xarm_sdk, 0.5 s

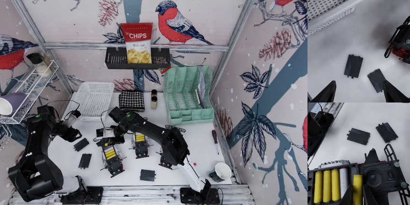R 233 187 126, -25 61 -75, 94 35 -3, 14. L 272 379 159, 33 -21 -92, -49 -87 2, 70. Camera -117 -41 903, 64 -2 -77, 1 -100 3
right.set_servo_cartesian([233.1, 187.2, 126.1, -177.4, -41.4, 108.6])
right.set_gripper_position(134)
left.set_servo_cartesian([272.1, 379.2, 158.9, 178.9, -22.7, -29.2])
left.set_gripper_position(683)

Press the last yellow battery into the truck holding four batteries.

right.set_servo_cartesian([221.7, 191.0, 129.6, -179.5, -45.7, 117.7])
right.set_gripper_position(67)
left.set_servo_cartesian([272.2, 379.1, 158.9, 178.9, -22.8, -29.2])
left.set_gripper_position(684)
